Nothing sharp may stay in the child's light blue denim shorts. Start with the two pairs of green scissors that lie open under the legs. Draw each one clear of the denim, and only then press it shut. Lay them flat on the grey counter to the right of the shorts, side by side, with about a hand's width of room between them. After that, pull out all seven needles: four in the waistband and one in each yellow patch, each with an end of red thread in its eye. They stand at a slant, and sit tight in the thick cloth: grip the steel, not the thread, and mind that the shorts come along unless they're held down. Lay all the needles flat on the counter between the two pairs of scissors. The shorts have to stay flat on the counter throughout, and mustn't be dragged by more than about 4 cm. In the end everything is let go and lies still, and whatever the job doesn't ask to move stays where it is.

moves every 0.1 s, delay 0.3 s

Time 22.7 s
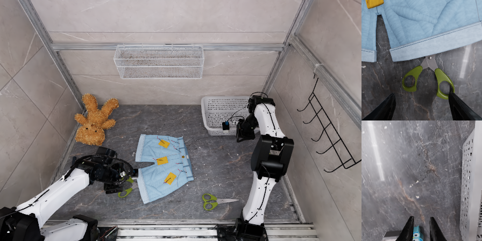C550 R574693375481598502509500600023 L436709330527594521511518402074

L503500495501504496500
L504500495501503496500
L504500495501502496500
L503500495501502496500
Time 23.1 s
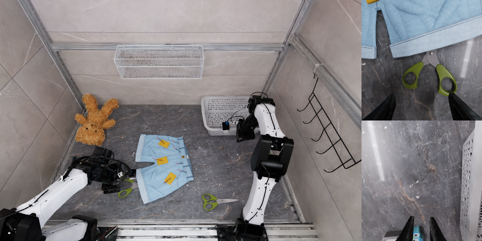C550 R574693375481598502509500600023 L435709330527594521510519402074

L503500496501502496500
L502499498
L502499499
hold
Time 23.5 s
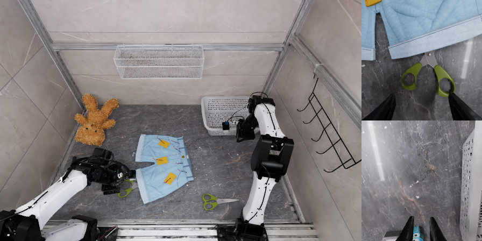C550 R574693375481598502509500600023 L435709329530593521509519402074

hold
hold
hold
L498510501495500502500
